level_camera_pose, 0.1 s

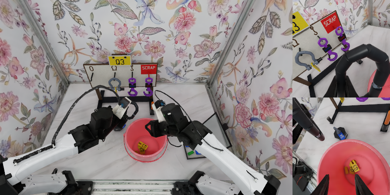R 27 623 348, -58 67 45, 81 42 42, 42. L -95 587 427, 43 29 86, 79 34 -51, 14. Camera 880, 1 77 64, 100 -1 0
R507656337442567545581542542042 L476647357543529586579534449014

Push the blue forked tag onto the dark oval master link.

R513657340459575552591539516042 L476647357543529586579534449000
